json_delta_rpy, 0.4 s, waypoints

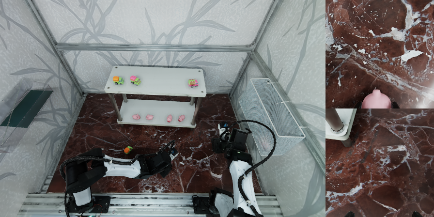R 278 -345 139, 69 6 -72, 8 -100 0, 53. L 197 -88 25, 42 -51 -75, -78 -63 0, 26. Camera -110 -52 894, 62 0 -78, 1 -100 0

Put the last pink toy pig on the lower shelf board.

{"right": {"rotation": {"roll": 0.0, "pitch": -0.1, "yaw": 0.1}, "grip": 0.59}, "left": {"position": {"x": 0.0, "y": 2.7, "z": -1.9}, "rotation": {"roll": 0.5, "pitch": 0.0, "yaw": 0.1}, "grip": 0.22}}
